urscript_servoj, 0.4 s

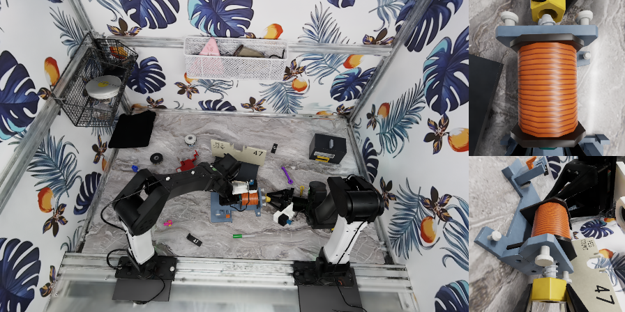R joints 5 109 16 61 -65 -98, 264 -130 50, 29 93 -22, 42 8 90, 30. L joints -43 104 65 -31 17 39, 256 2 54, 4 -44 -90, -100 -10 0, 26. Camera -144 17 936, 56 0 -83, 3 -100 2
servoj([0.0831, 1.9035, 0.2817, 1.0588, -1.1278, -1.7159]) # right
rq_move(173) # right
servoj([-0.7496, 1.8178, 1.1316, -0.5330, 0.2993, 0.6773]) # left
rq_move(183) # left

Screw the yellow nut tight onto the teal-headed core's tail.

servoj([0.1201, 1.9214, 0.2748, 1.1309, -1.0906, -1.6591]) # right
rq_move(213) # right
rq_move(221) # left
